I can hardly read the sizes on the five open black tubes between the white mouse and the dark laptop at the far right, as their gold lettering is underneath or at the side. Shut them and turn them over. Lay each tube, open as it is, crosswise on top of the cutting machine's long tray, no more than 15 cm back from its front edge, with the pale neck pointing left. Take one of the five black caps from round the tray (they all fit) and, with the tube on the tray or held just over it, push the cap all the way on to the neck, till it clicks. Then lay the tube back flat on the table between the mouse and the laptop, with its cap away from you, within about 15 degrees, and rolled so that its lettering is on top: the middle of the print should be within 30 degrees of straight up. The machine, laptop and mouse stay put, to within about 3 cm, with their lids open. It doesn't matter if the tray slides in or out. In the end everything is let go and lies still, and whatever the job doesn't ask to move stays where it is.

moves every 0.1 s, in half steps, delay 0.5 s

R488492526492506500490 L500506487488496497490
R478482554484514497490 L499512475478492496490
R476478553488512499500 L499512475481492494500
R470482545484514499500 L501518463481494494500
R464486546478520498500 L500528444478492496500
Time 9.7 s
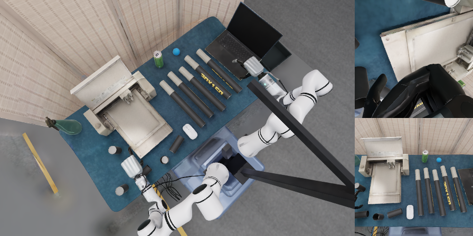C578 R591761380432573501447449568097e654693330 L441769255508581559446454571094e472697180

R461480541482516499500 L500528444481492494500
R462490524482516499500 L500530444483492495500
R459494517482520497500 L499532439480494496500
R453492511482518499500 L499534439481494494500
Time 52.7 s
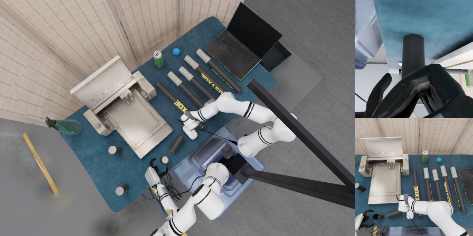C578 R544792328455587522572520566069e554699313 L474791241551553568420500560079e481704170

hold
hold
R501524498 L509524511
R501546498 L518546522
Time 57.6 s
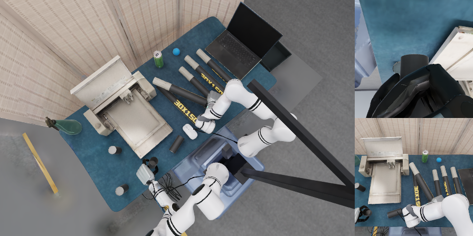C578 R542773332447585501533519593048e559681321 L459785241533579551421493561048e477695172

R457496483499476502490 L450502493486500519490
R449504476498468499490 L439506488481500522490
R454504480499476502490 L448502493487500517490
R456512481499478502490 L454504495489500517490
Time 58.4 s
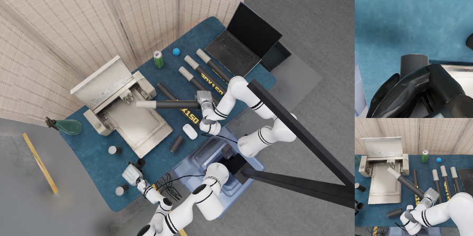C578 R526767327449584480496521598048e559675320 L437786236509595530424487563048e473693178

R446540470500472500490 L455512497486500519490
R448542470500474500490 L457514496486500519490
R450546471498474499490e488542490 L459516496484500520490
R452546471498474499490e492544491 L463516499484500520490
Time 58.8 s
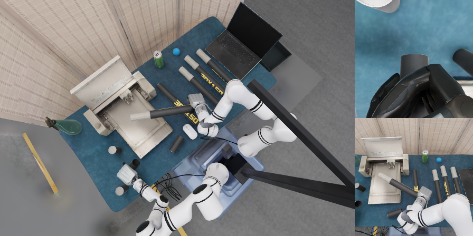C578 R517772322454584470479522595048e557678317 L427789233496598518426485565048e471696181

R457548475498474501490 L466516500484500520490
R465548477499474502490 L469516499484500520490
R474542484500478500490 L475516501487500517490
R484524489501486498490 L487510502493500508490
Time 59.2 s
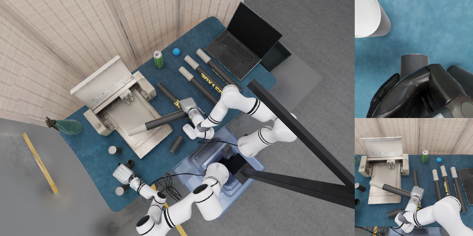C578 R506781315462584462460523589048e554684314 L418791231482598506428482567048e470702184

R490520493500486500490 L491508503493500510490
R489522495500482500490 L489508503487500515490
R492526493498482499490 L492512506490500514490
R492520498498486499490 L494508507493500510490
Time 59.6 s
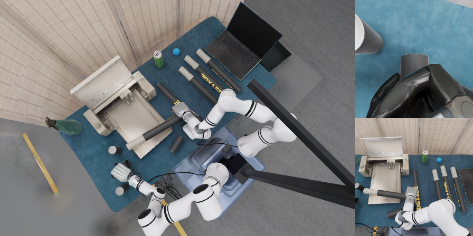C578 R499790311469584455446523581048e553691312 L412795231469595495431481570048e470709188

R496514499501490498490 L494504505493500508490
R498512499 L498506508488502513490
R498514499502498499490 L502508509484502520490
R498512499 L505510512487500517490
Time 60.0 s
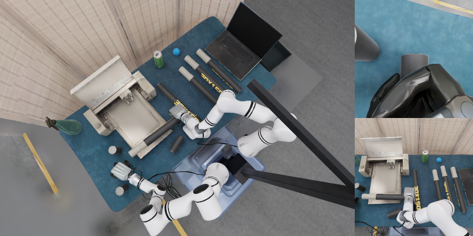C578 R497794309474583451437524574048e553694313 L410797231460591488433480571048e471715191

R500510500502500499490 L503506509493500508490
R501508498501500496490 L501500504
R500506500501498498528
R498504499500500500528
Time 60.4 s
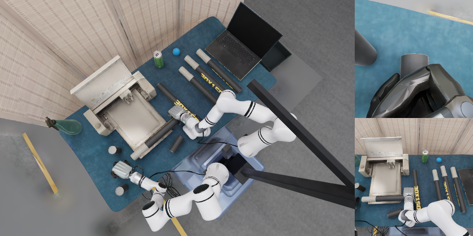C578 R496797309477584451435524572048e553695312 L409798232451585480435480573048e473720194

R498500499500500500518
R502500501500500500506
R501498498
hold
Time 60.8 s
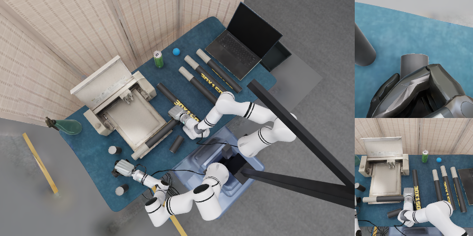C578 R496798309478585452435524572055e553697311 L410799232449583478436480574048e474723195

hold
hold
Re511520518
Re524544532
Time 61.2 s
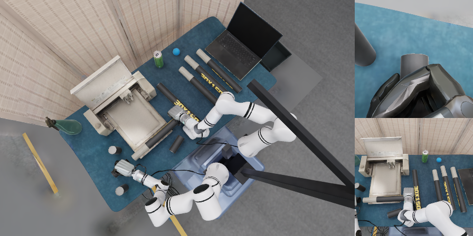C578 R496798309478585452435524572064e553698312 L410798232449583478436480574048e474723195

Re532558534
Re535562529
Re538570526
R500498508e536562519
R501496511
R501496511
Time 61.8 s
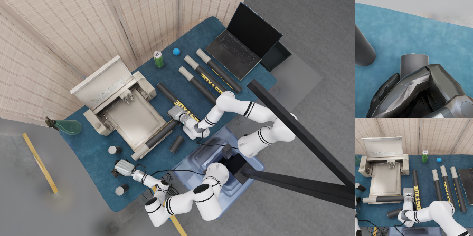C578 R496798308478585451434524571064e556704316 L410798232448583478436480574048e474723196

R500496508
R500498506
R501500504
hold
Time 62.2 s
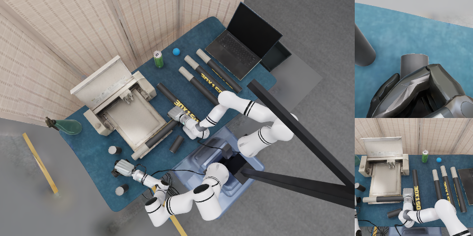C578 R496798308478584451435524572064e560710318 L410798232449583478436480574048e474723196

hold
hold
hold
hold
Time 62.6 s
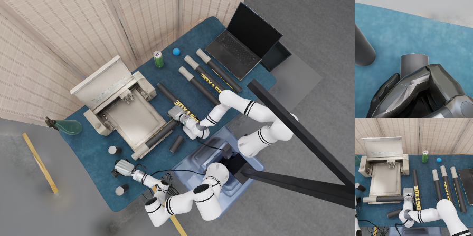C578 R496798309478585452435524572064e561712319 L410798232449583478436480574048e474723196

R499500502495498482500
R499498502491496466500
R490494497482500470500
R494498492476500474500
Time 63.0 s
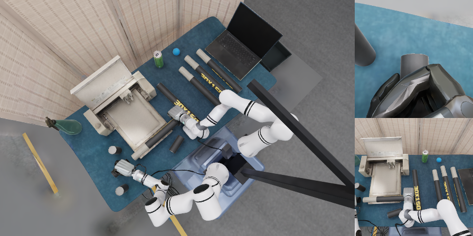C578 R496798309478585452435524572064e560712318 L410798232449583478436480574048e474723196

R495498496471502479500
R493498496468506482500
R495500496467512486500
R495504490464512489500
R497502491476508495460
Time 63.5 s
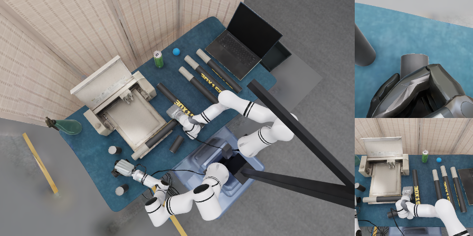C578 R497798310500583444441545567064e558709316 L410798232449583478436480574048e474723196

R494498492491506502460
R496498493498502501478
R497500497500500500481
R499500498500500500481
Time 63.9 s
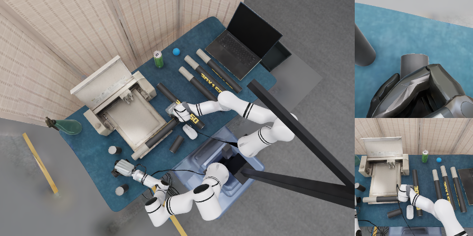C578 R497799311507567426450566556064e556708313 L410798232449583478436480574048e474723196

R497498495500500500481
hold
hold
R501492498501500511490
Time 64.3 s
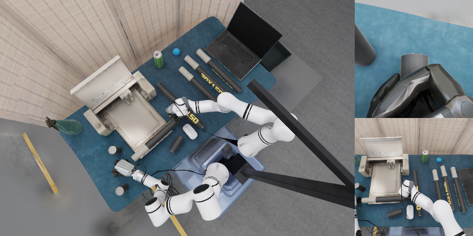C578 R496799310505565424452568555047e555709311 L410798232449583478436480574048e474723196

R501486498502500521490
R506492508514498523490
R503498509525498522490e519484533
R503500503527496521490e506484514
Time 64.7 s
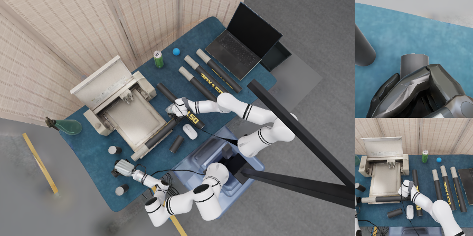C578 R496798310505565424452568555047e557708314 L410798232449583478436480574048e474723196

R503500505528498519490
R501500504529498521490
R503502505529498521490
R502502501527498521490
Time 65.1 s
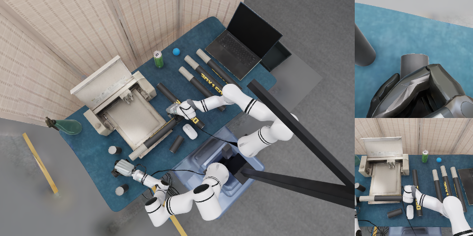C578 R496796308492570429443555561047e562708322 L410798232449583478436480574048e474723196

R501500502529500521490
R499500502529500521490
R498498499527500521490
R499504502520500510490
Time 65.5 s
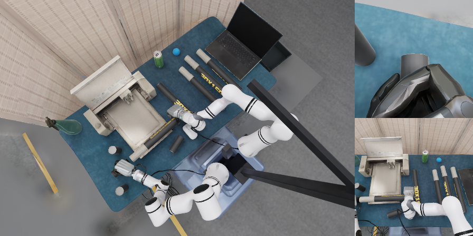C578 R496796308480579443436534569047e562708322 L410798232449583478436480574048e474723196

R499510502513498498490e480496469
R497506503507500496490e482486478
R498502501502500499529
R497500503502500501529
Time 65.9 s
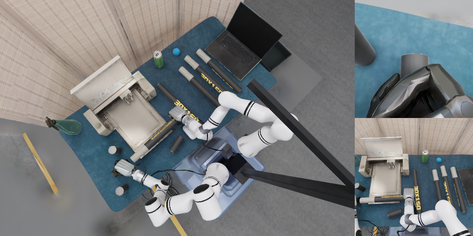C578 R496797308467584458434511574047e560713317 L410798232449583478436480574048e474723196

R499498504502500501518
R499496502502500501506
Re491486495
Re493488496
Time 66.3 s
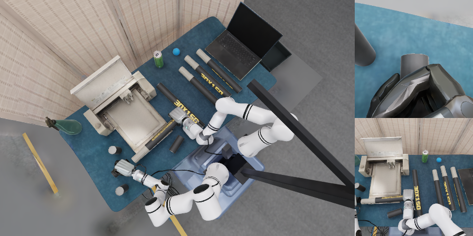C578 R496798308468587463434507574048e558714312 L410798232449583478436480574048e474723196

hold
hold
hold
R499500498496498484500
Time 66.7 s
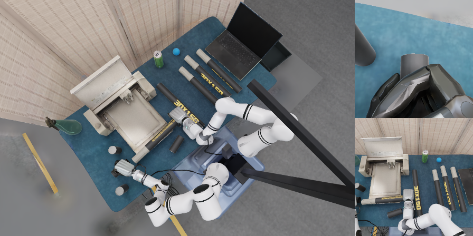C578 R496798308467587463434507575064e557713312 L410798232449583478436480574048e474723196

R498500491492498471500
R493494488486500471500
R496496486481500472500
R496498493480500475500
R495498496479500479500
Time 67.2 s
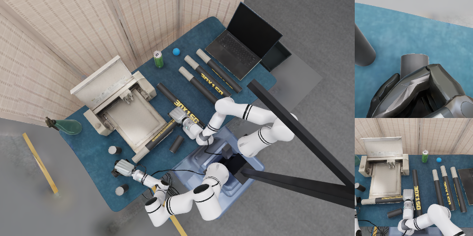C578 R497799308473589463433511574064e556711312 L410798232449583478436480574048e474723196

R496500499475502480500e498482506
R494498498472504483500e499486504
R494498498470506487500
R495500496470508489500
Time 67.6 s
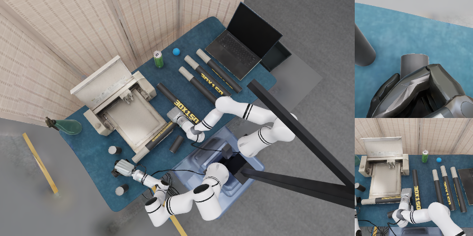C578 R496798307494588453436532570064e555706312 L410798232449583478436480574048e474723196

R496502499468510488500
R497504495466512488500
R495502494479510494460
R495500490492506500460
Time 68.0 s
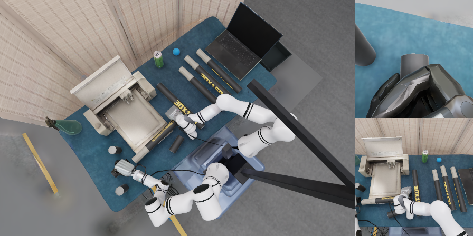C578 R496798307506579438442553562064e554704312 L410798232449583478436480574048e474723196

R498500493498500501479
R499500498499500502481
R498500499500502500481
R499500502500502500481
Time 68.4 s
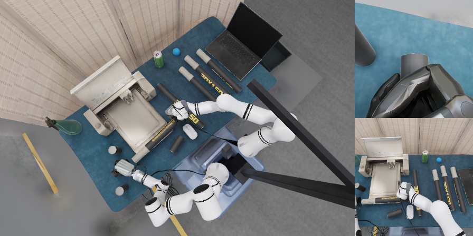C578 R496798307507565424451568554048e554706311 L410798232449583478436480574048e474723196

R499500498
hold
R499492504501500511490
R501486502502500521490
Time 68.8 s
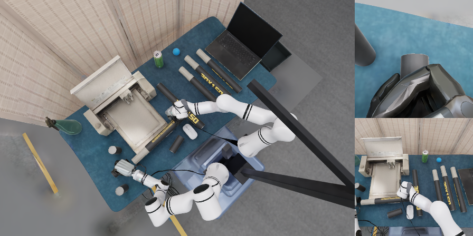C578 R496799307507565424450568554047e554707310 L410798232449583478436480574048e474723196

R505490510514498523490
R505496510525500522490
R503500505527498521490
R503500509527498521490
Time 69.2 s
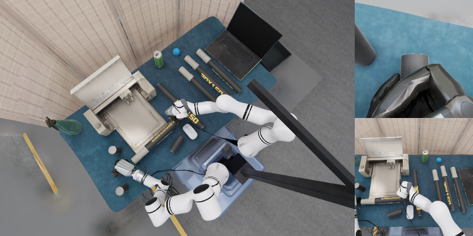C578 R495797306502564423447566554047e556705314 L410798232449583478436480574048e474723196

R503500509527500521490
R504500507527500521490
R503502505527500521490
R501500504527500521490
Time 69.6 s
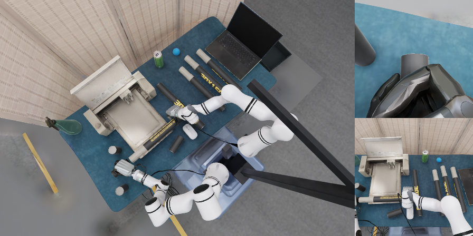C578 R496796306490573432440550562047e560704321 L410798232449583478436480574048e474723196

R501500504529500523490
R501500504529500523490
R500506500521498508490e482514461
R498510499512498495490e482498468
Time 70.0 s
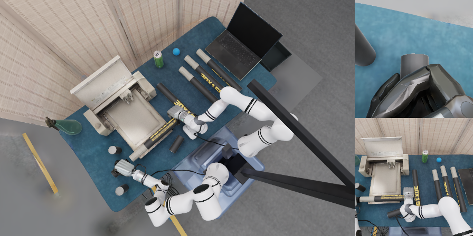C578 R496797308477581446435528571047e559706320 L410798232449583478436480574048e474723196

R496504501506500495490
R500504500502500499529
R500502500500500500529
R500500500500500500518
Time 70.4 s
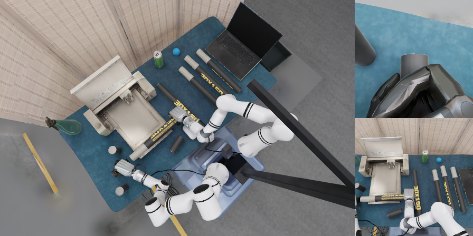C578 R497798308467586461433508574047e557711314 L410798232449583478436480574048e474723196

R500498500500500500506
Re493488494
Re493490494
hold
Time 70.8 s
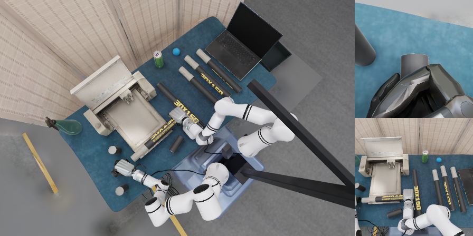C578 R496798308469587463433507574063e556710311 L410798232449583478436480574048e474723196

hold
hold
hold
R496498499495500488500 L516502503500496500490
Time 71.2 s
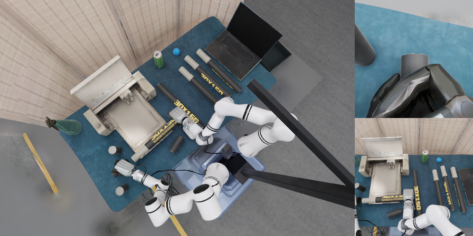C578 R496798308468587463433507574064e555710311 L410798232449583478436480574048e474723196

R493498496492500477500 L532502505502494501490
R488494497485500479500 L535504515
R493498496478500481500 L528502517
R498502501475502486500 L520500516
R498506499471504491500 L518500518
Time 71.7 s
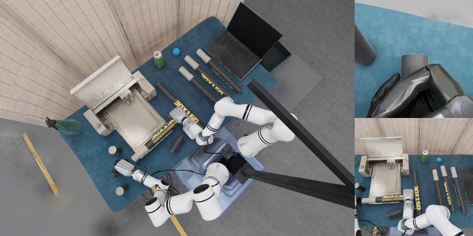C578 R497799308473589462433511574064e555708311 L410798232448582477435480573048e474724196

R501506498483504495460 L516498515
R498500499494504498460 L516496515
R499500498498500499478 L514494515
R498500499500500500481 L511494512
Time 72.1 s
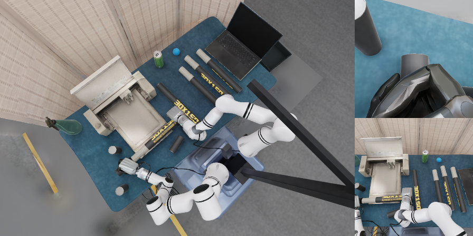C578 R495798308486586451435529570064e555704313 L416799235449583477434479572048e475726197

R500494500500500500481 L518492518
R500488500500500500481 L523490521
R499488502 L539494539
R498492499 L549496546
